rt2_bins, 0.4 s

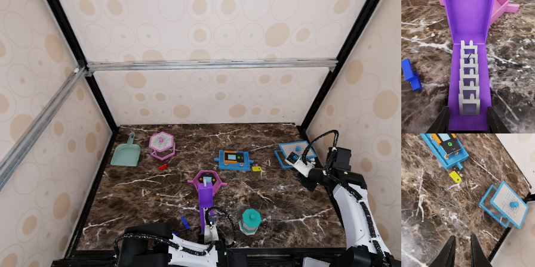R 329 -336 197, 60 23 -77, 69 -62 36, 19. L 141 16 36, 74 9 -67, 11 -99 -2, 42. Camera -109 38 907, 67 2 -74, 2 -100 -1

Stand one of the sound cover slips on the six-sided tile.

0 128 128 128 128 128 128 205 129 128 126 128 128 128 142
